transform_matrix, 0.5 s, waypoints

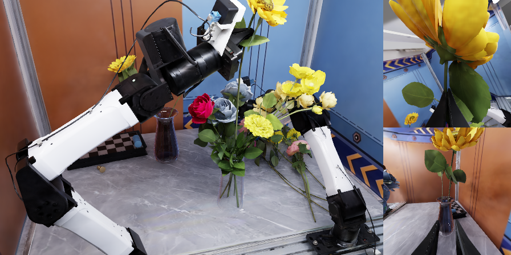R 527 -102 236, 17 97 19, 99 -17 -1, 29. L 80 10 589, 30 -89 34, -78 -43 -45, 3. Camera -512 271 721, 85 -21 -48, -24 -97 0
right matrix: -0.022 0.986 0.165 0.527 -0.185 -0.166 0.969 -0.102 0.983 -0.009 0.186 0.236; gripper: 0.029
left matrix: -0.552 -0.779 0.298 0.080 0.127 -0.432 -0.893 0.010 0.824 -0.455 0.337 0.589; gripper: 0.003

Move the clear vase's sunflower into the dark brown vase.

right matrix: -0.002 0.982 0.191 0.532 -0.214 -0.187 0.959 -0.100 0.977 -0.039 0.211 0.229; gripper: 0.030
left matrix: -0.553 -0.778 0.298 0.080 0.126 -0.432 -0.893 0.010 0.824 -0.456 0.337 0.589; gripper: 0.000
